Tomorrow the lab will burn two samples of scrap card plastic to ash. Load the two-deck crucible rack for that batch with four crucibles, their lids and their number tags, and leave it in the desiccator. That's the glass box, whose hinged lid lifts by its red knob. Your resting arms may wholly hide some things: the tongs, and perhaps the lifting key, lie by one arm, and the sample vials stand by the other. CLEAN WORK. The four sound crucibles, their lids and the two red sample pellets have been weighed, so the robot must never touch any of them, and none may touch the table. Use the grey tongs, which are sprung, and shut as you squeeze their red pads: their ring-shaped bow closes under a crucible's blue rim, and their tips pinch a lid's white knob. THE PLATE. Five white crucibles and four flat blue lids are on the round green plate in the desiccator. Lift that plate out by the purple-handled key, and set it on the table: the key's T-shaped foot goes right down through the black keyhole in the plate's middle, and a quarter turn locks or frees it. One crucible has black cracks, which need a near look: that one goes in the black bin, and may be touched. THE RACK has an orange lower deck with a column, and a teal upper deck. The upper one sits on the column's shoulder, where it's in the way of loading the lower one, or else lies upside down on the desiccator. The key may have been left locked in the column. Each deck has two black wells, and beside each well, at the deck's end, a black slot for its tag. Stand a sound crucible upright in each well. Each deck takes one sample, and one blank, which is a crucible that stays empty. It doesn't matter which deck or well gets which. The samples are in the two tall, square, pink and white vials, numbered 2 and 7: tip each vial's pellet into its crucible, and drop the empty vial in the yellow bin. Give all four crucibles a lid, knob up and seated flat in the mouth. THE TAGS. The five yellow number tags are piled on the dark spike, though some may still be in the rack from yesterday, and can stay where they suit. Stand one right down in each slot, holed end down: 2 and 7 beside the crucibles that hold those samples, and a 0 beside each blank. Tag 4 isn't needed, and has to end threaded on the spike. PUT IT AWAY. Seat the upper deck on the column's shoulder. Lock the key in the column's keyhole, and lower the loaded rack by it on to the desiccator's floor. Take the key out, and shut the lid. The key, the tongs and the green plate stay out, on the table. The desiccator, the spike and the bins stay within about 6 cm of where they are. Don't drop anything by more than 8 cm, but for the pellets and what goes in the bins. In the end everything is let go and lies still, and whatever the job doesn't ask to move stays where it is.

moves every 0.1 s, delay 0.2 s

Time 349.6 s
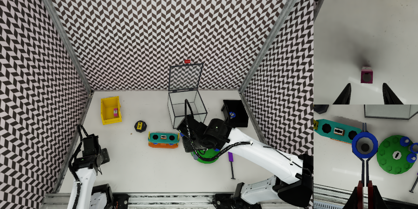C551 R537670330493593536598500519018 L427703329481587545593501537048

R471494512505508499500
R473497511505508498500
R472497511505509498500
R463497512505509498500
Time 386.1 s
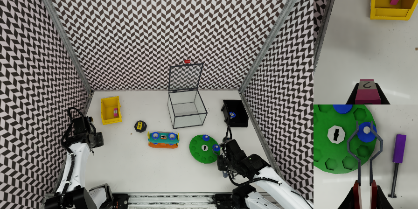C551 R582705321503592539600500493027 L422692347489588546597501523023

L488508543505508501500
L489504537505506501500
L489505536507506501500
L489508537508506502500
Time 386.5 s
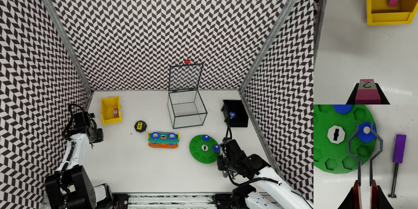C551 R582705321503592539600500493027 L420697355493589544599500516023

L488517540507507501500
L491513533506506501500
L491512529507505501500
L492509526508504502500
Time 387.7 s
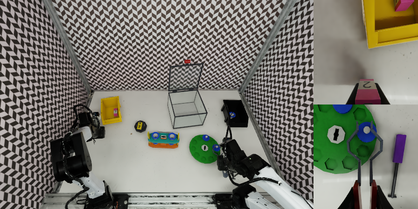C551 R582705321503592539600500493027 L415715371497587549600501504023

L499511502
L499510502
L499507502
L499504502
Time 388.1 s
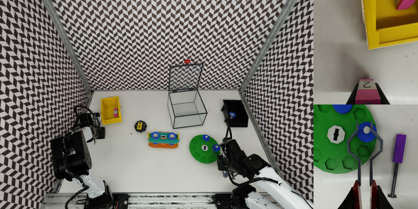C551 R582705321503592539600500493027 L415718371497587550600501504023

L499502502
L499502501
L500502501
L500502500
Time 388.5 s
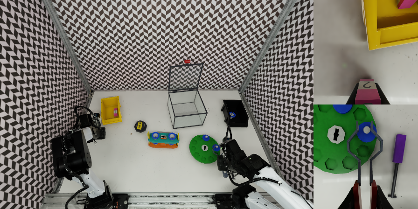C551 R582705321503592539600500493027 L415718372497586551600501504023

hold
hold
L500501500500500500518
L500501500500500500518
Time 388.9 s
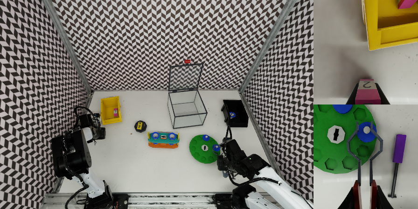C551 R582705321503592539600500493027 L415719372498586551600500504023

L500501500499500500512
hold
hold
hold
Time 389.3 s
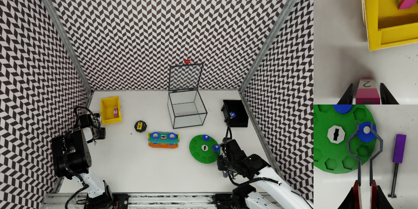C551 R582705321503592539600500493027 L415719372498586551600500504040

L500489500507500500500
L500480500514500501500
L500480501521501501500
L498478507527501502500
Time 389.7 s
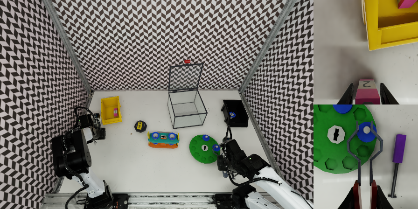C551 R582705321503592539600500493027 L415720371499586552600499504040

L497479514531501503500
L497480516532501503500
L497477518534501504500
L495475520534500504500
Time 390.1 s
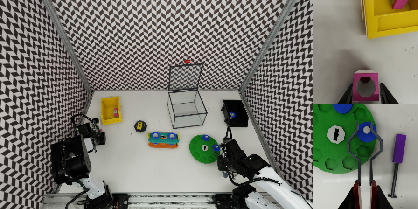C551 R582705321503592539600500493027 L416721367499576565600498503040

L496477518534500503500
L496476517534500503500
L496476516534500504500
L496479514530500503500
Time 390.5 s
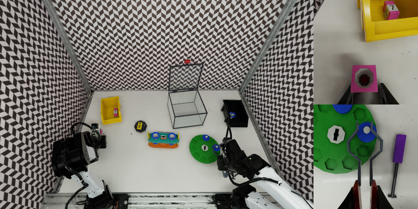C551 R582705321503592539600500493027 L416722369498558582600498503040

L497480510524500503500
L498483507517500502500
L499487505511500501500
L499490505508500501500
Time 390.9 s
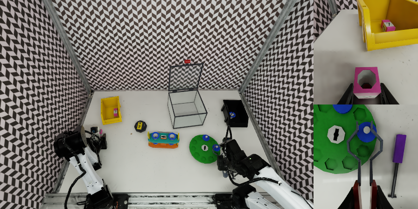C551 R582705321503592539600500493027 L415721371498538592600500503040

L499494504507500501500
L498494504506500500500
L498494503505500500500
L498495502503499500500
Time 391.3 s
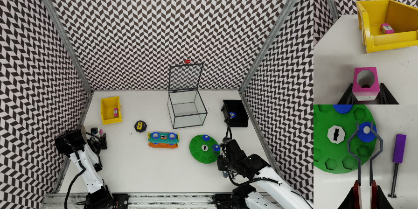C551 R582705321503592539600500493027 L415721372498533594600500502040

L498496502
L498496502
L498496502
L499496502
L498496502
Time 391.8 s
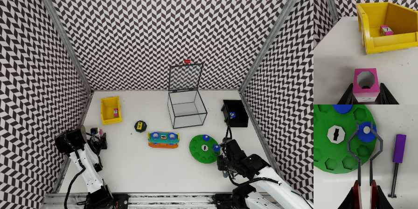C551 R582705321503592539600500493027 L415721372498532595600500502040

L499496502
L499496502
L499496501
L499496501
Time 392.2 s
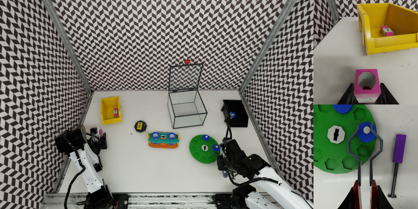C551 R582705321503592539600500493027 L415721372498532595600499502040

L500496501
L500496501
L500496501
L500496501
L500496501
L499497501
L499496501
L500496501
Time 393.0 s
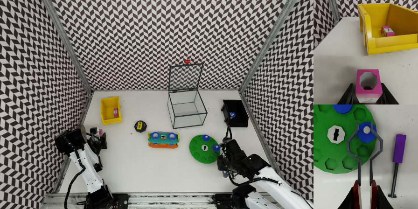C551 R582705321503592539600500493027 L415721372497532595600499503040

L500496501
L500496501
L500496501
L500497501
L500496501
L500496501
L500496501502501501477
L500496501502500501477
L500496501502501501487
L500496501502501501495
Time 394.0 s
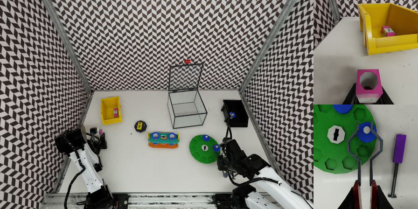C551 R582705321503592539600500493027 L415721372497532595600499503026

L500497501502500501495
L500497501502500501495
L501485501498499499505
L501473500495498497500
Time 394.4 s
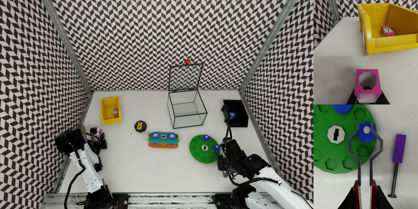C551 R582705321503592539600500493027 L415721372498532595600499503023

L503467498487497493500
L508483493474495486500
L515513485460493479500
L521531480450492474500
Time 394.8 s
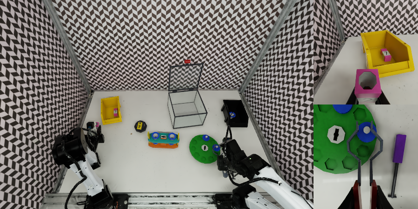C551 R582705321503592539600500493027 L414700376496518598600506503023

L530528474446491472500
L537512470445490472500
L547501465444489472500
L556497458441488471500
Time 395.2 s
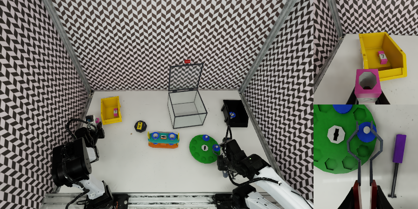C551 R582705321503592539600500493027 L416697378496532595600497505023

L564498450439488471500
L557504447443488475500
L549507445448489479500
L552504440448489481500
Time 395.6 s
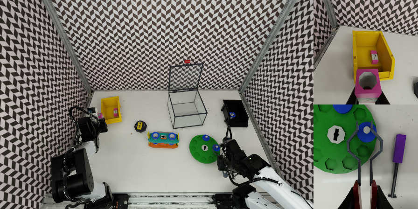C551 R582705321503592539600500493027 L423692381499547588599487508023

L541508441454490485500
L537511441456491487500
L538513439457491488500
L538516439458491489500
